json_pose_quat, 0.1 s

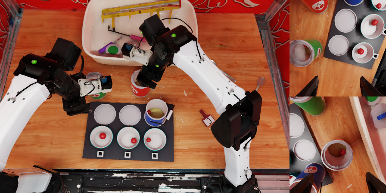R 366 -11 145, 11 27 -96, 93 -38 0, 86. L 249 184 169, 6 -24 -97, -97 -25 0, 64. Camera -12 18 860, 38 -3 -93, 1 -100 3
{"right": {"position": [0.366, -0.011, 0.145], "rotation": [0.083, -0.820, -0.553, -0.122], "gripper": 0.086}, "left": {"position": [0.249, 0.184, 0.169], "rotation": [0.078, 0.784, -0.608, 0.100], "gripper": 0.064}}

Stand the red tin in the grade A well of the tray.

{"right": {"position": [0.366, -0.005, 0.133], "rotation": [0.078, -0.815, -0.564, -0.106], "gripper": 0.088}, "left": {"position": [0.250, 0.184, 0.168], "rotation": [0.078, 0.784, -0.608, 0.099]}}
